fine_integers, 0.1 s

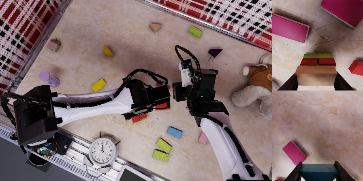R 417 -99 65, 45 34 -83, 59 -81 -1, 57. L 248 24 51, -1 1 -100, 71 -71 -1, 59. Camera 162 -9 766, 21 9 -97, 42 -91 1
41681,-9895,6491,-26939,-8735,-8228,5657,24841,2402,5117,-28949,-11947,34,5873

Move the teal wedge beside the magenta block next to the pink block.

41682,-9894,6491,-26939,-8736,-8228,5280,25014,2197,4824,-29031,-11981,-22,7842
